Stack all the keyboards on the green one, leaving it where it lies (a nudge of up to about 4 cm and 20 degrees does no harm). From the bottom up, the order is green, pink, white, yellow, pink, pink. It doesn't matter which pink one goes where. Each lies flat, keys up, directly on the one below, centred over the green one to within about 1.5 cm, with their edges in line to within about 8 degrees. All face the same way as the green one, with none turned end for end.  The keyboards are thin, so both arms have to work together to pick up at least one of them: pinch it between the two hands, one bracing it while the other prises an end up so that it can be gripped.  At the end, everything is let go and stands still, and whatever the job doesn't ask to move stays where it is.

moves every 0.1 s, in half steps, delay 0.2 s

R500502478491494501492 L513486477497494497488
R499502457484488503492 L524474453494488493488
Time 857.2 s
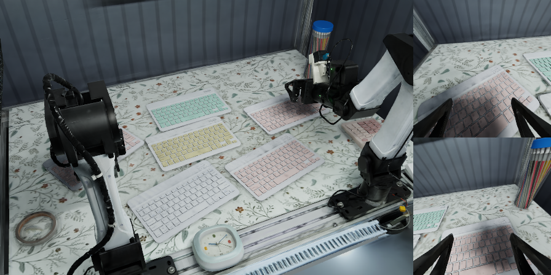C540 R574650489465531588594512533091 L426661440470543585595505531092

R498502427473482505483 L542468415489480489474
R496508407466476506487 L551470391485474488480
R496526392455472507481 L555494369478468483471
R495548383446468508487 L553518358473464481480
R492562378440466507481 L550538350467460481471
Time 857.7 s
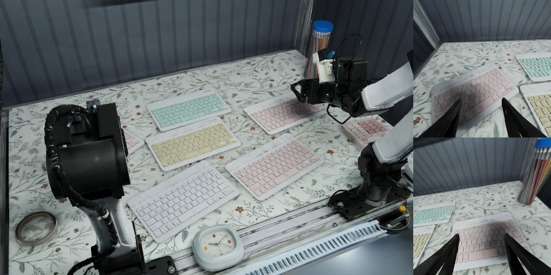C540 R575646477455539580589520541062 L438651425467546582593500538047

R490566372440464507487 L545548344462458482480
R486562373441462508487 L539556337459456483474
R484554377446462508494 L533558331459452485484
R483558385450460509500 L528556329461450490487
R483558396453460512500 L520542332466446494500
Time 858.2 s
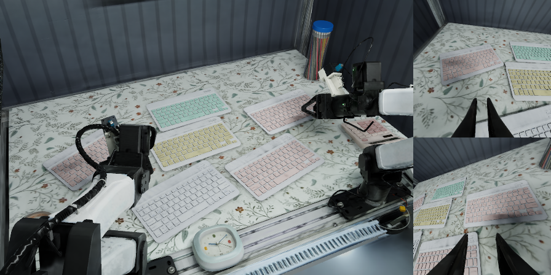C540 R576657457442560554581537545041 L455656401466563570587493548002

R484536428469470510500 L488520378480450501500
R483516453482478508500 L459502421493454506500
R485494477497486507500 L451488458504462508500
R489486489504490508500 L462480482508476507500
R489486494502492505500 L475480493506486507500
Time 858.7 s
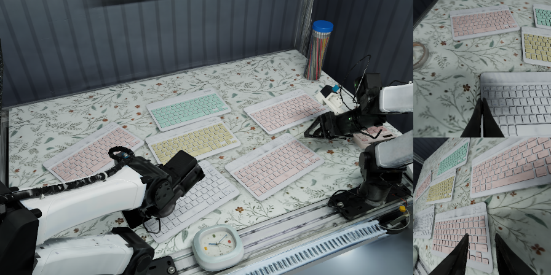C540 R575665446435567535574548547041 L459662383459573554577497563000

R491486495502494505500 L482480497505492508500
R494488498502496505500 L485480499504494508500
R497490501 L487484500504496508500
R499492504 L490492498502498507500
R499496502 L494498498
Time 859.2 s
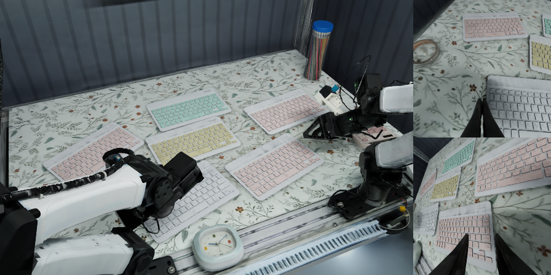C540 R574664445432565534572550549041 L457660383455571553574497567000

hold
hold
hold
hold
hold
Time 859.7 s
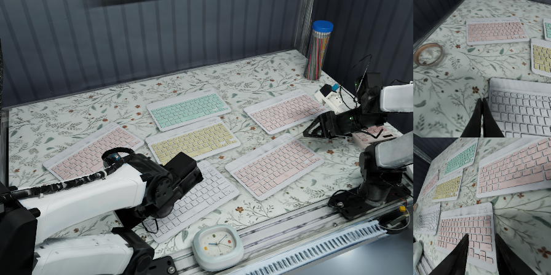C540 R573663445431564534571550550041 L456659383452570553573498568000

hold
hold
hold
hold
R500500500 L502498501
R502498501 L502496501
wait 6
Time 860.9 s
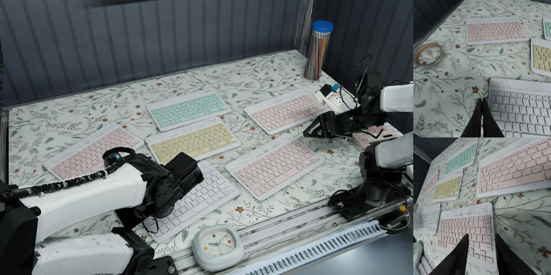C540 R574663445431564534571550549041 L456659383453570553574498568000

hold
hold
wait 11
R499510497496498499500 L500516494487504489500
R498518495492494499500 L502530488475508480500
R498526493489492500500 L504544482467512473500
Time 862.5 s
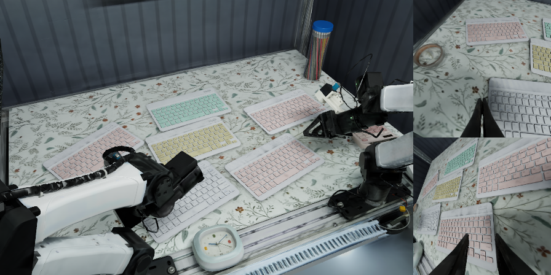C540 R574663445432564534571550549041 L456659383453571552574499567000

R498530493489490500500 L513552481462518471500
R497530497496492500500 L518562479458524469500
R496526500504494501500 L521566478457528467500
R494524504507496503500 L523562485469526474500
R494528498506496502500 L526556495483524483500
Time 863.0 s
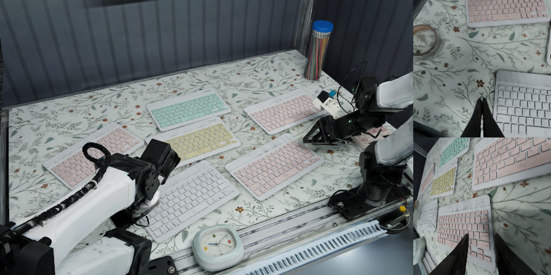C540 R574669445431568526570553547041 L454667378468589534574500567000

R494528493 L525548501493520491500
R496524494 L515542506498512493500
R496520494 L510534508502506494500
R495520492 L508530507501504496500
R495518490 L506526507
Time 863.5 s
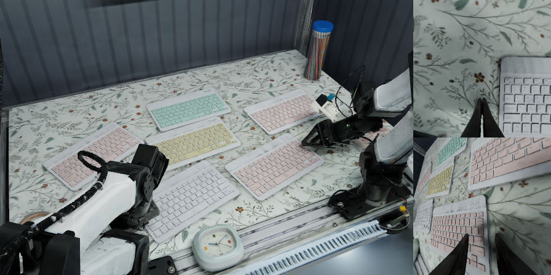C540 R574672446431567527570552549041 L456674378475592531579501561000

R497518486 L505524504
R498518482 L503520503
R498518482 L503516503
R498518482 L504514501
R499518480 L504514501
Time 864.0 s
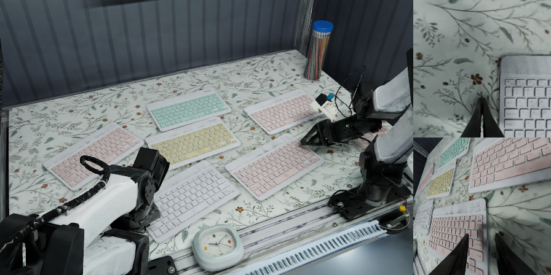C540 R573672446430565529569552550041 L456675378476592531579501561000

R501518481494500498500 L503514499
R503518482493500497500 L503514499
R503518482491502497500 L503514499
R504518482489502496500 L503514499
R504518482489502496500 L503514499
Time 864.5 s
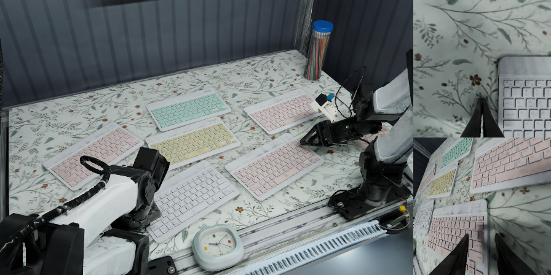C540 R573672446429564530568552552041 L457675378476592531580500561000

R504516482489502496500 L503514499
R504516484489502496500 L503514499
R504514484491502497500 L503514497
R504514484491502497500 L503514497
R504514484491502497500 L502514494
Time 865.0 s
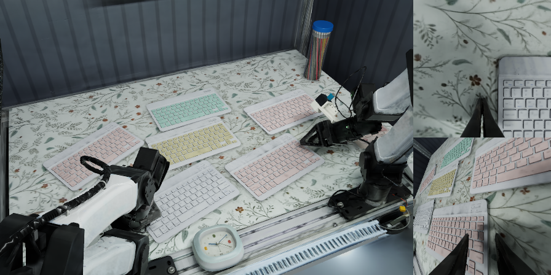C540 R573672446429564530568552552041 L457675379476592532580500561000

R504516484491502497500 L502514494
R504516484491502497500 L503514493
R504516484491502497500 L503514493
R504516484489502496500 L503514493
R504516484489502496500 L503514493
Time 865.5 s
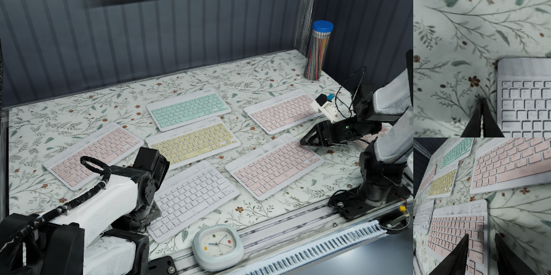C540 R573672446429563530568552552041 L457675379476591533580500560000

R504514484491502497500 L503514493
R503514486491502497500 L501514492
R503508486491502497500 L511508498
R504504484491502497500 L519502505
R504504484491502497500 L526502512
R504506484489502496500 L532500518
R502506488490502498500 L540500525503498491500
R502506490492502499500 L545500529505498487500
R498506489492502499500 L548500533506498485500
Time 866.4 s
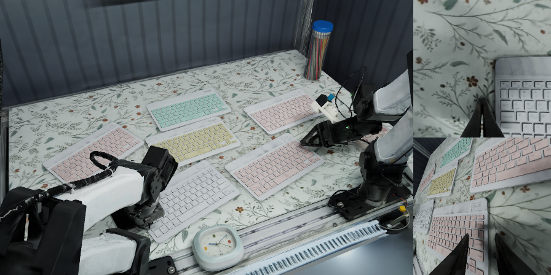C540 R573672446429564530568551552041 L458675380471591530580507559000

R493506485492500499500 L549500533506496485500
R489506483492500499500 L551500534506496483500
R485506482492500499500 L552500537508498484500
R482506480491500501500 L556500538509498482500
R482506480491500501500 L561500542510498480500
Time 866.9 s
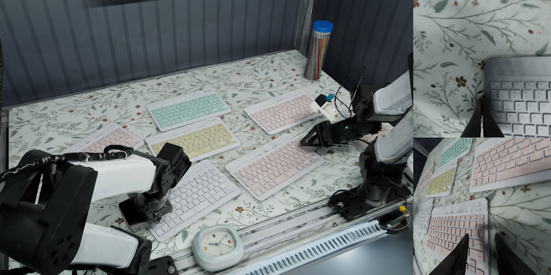C540 R572672445430565530569550552041 L462675383469591528580509559000

R482492480482502513500 L554500537510498480500
R482478478474502524500 L548500531510498478500
R481466478468500535500 L543500527511498476500
R473452475466498545500 L542502524509498476500
R466440477466496551500 L542502524509498476500
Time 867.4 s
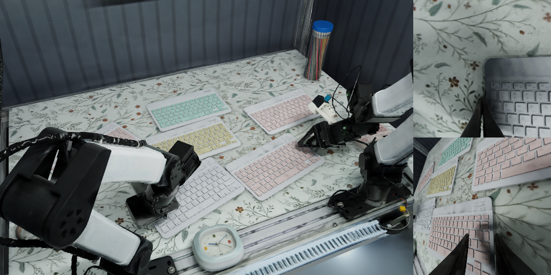C540 R572672444430566527569554548041 L464675385467590527580512559000

R465432479468494556500 L541502526509498476500
R463422480470492563500 L541502526509498476500
R459412483472490570500 L542502524508498478500
R459408483475490572500 L544502525509500476500
R459402483476492576500 L543502527509498476500
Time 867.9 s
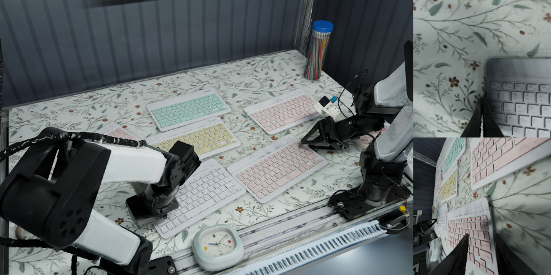C540 R573669443421558517560574530041 L464675385467590527580512559000

R460402481475494578491 L543502527509498476500
R461404479472496579491 L544502525509500476500
R462416477477498568491 L543502527509500476500
R473432488488502549500 L544502525509500476500
R487442512505506532500 L544502525509500476500
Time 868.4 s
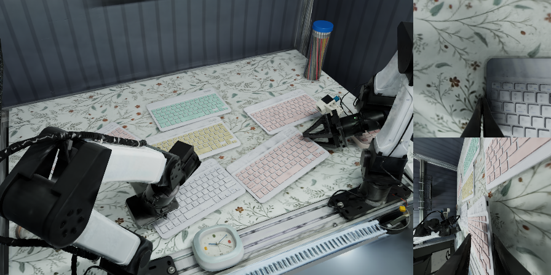C540 R569663439407536504536592516031 L464675385466590527580512559000

R492454522511508523500 L544502525509500476500
R495462526510508519500 L544502525509500476500
R497466526511508515500 L544502525509500476500
R499478525510506512471 L544502525509500476500
R502490522509504510471 L544502525509500476500
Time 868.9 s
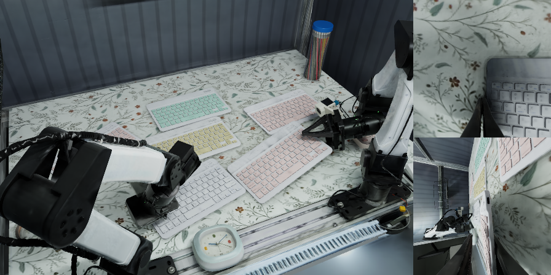C540 R568658439404527505527595514020 L464675385466590527580512559000

R504496518508502507490 L533502519509500476500
R502498511504502506495 L524500511509500476500
R501484509502504505495 L513488500508500478500
R500474506502504505495 L499474491506500483500
R500442506502504505495 L476456474502502488500
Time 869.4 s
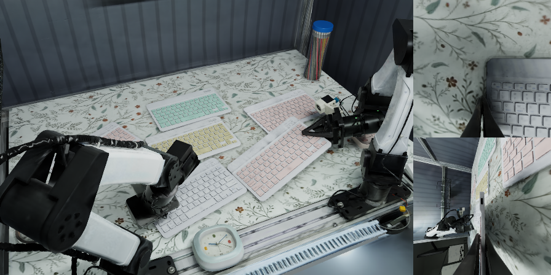C540 R568659440403525505526595517006 L465675385472591530580505560000

R500414506500504504495 L448444455
R500426506498504506495 L452458457493504502500
R500452500493504506495 L473480464488508504500
R498480495486504508495 L492494476485510505500
R499488497491504507495 L500492489492506504500
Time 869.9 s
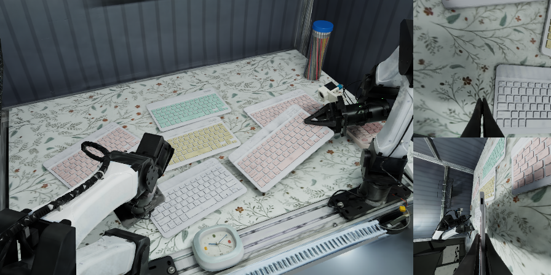C540 R568649441404526506527594521006 L459668381477591534579497561000

R499490502493504506495 L500488496
R499490504495504507495 L500488500
R500490504498504506495 L499488502
R500492506498504506495 L500490504
R500494506499504504495 L499494502
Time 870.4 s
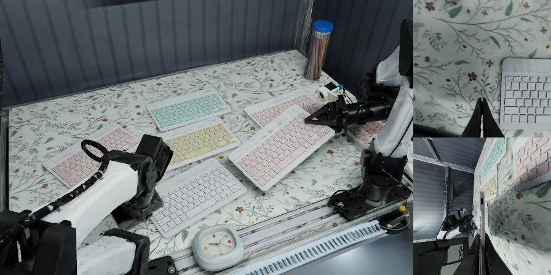C540 R568648441403525505526595518006 L459668380477592531580500560000

R500496504
hold
hold
hold
L499498504
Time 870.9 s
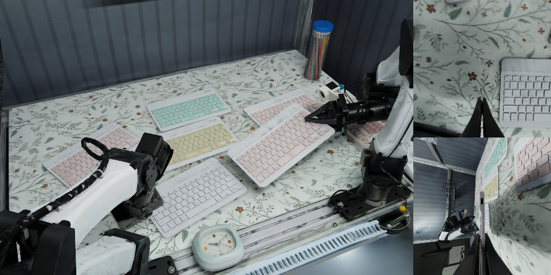C540 R568647441403523507524595517006 L459667380477592531580500560000

hold
hold
R490476509
R482452519502502501495
R456434543504506501495
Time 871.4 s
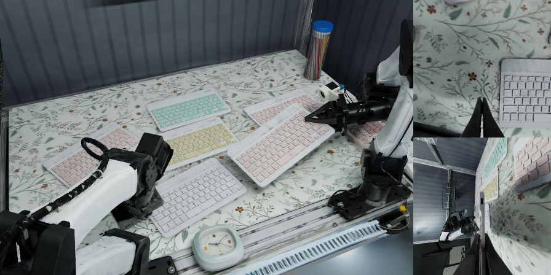C540 R568647441403523507524596515006 L459667380477592531580500560000

R434430563501508503495
R417442584496510505495
R407454606491514507495
R396460623493518506495 L501494515510490508500
R391460638502522505495 L501488526520482516500
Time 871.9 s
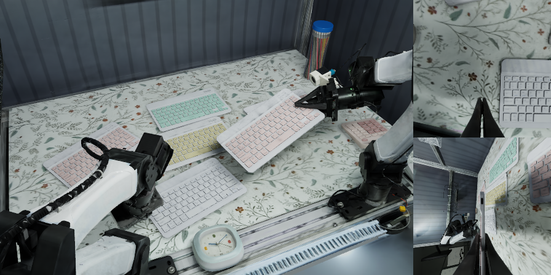C540 R558638447403524506524596515006 L459667380477592531580500560000

R388462646509524503495 L499488538526472522500
R389456653518528504495 L492492544533462525500
R398448654525530507495 L486498542532462523500
R403450645529528509495 L487500536532466518500
R404460637527526508495 L489496524526474512500
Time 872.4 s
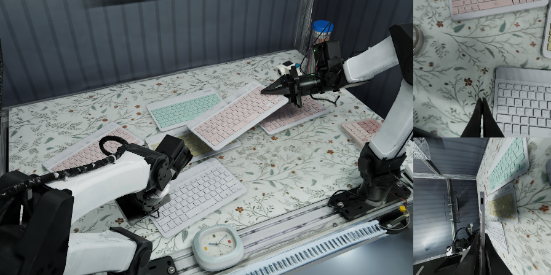C540 R535639468404526507526596503006 L459667386459583537573505569000

R402468632527526508495 L491494514519482507500
R403474628527526508495 L492496505511490504500
R402480626529524509495 L491498501506494502500
R408492621528524510495 L493500497
R409502618528524510495 L493502495
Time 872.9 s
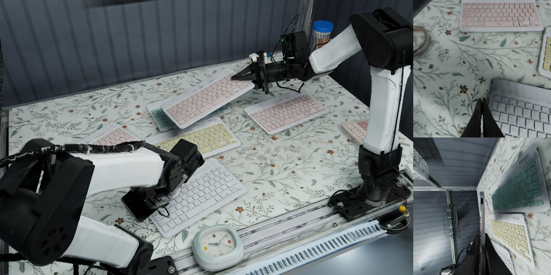C540 R518642485405527512528596500006 L459666389454578542567499574000

R430510596528524510495 L494502493
R450510575528522510495 L494502493
R472486553529518513495 L494504493
R481460546531516514495 L496504494
R483440541533514514495 L496506492
